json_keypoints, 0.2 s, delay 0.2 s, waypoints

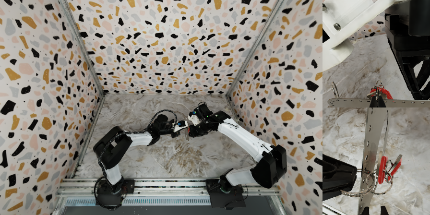R 247 -125 162, 17 32 -93, 27 -92 -27, 13. L 286 -90 179, 26 -94 -22, -93 -18 -31, 2. Camera -144 77 874, 64 -3 -76, -1 -100 3
{"right": {"points": [227.3, -162.9, 273.5, 242.8, -109.5, 165.9, 251.7, -139.6, 157.1]}, "left": {"points": [255.0, 22.4, 205.2, 276.0, -92.4, 175.4, 296.3, -88.4, 182.2]}}

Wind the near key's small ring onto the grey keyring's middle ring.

{"right": {"points": [206.1, -169.5, 271.0, 256.6, -112.8, 176.6, 264.8, -143.3, 168.3]}, "left": {"points": [250.9, 25.6, 184.6, 270.6, -88.7, 151.9, 289.7, -83.1, 150.0]}}
